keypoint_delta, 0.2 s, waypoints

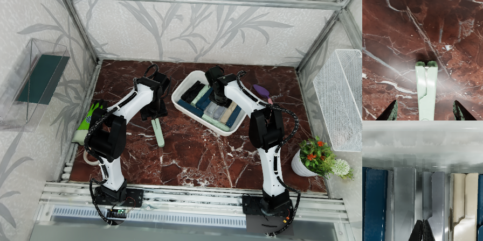R 204 895 587, 18 94 30, 83 2 -56, 0. L -114 862 481, -5 100 7, 96 3 28, 63. Camera 950, 1 88 47, 100 -1 0

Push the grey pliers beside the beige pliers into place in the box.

R497509504502501496502500496 L500500500504500501496500499
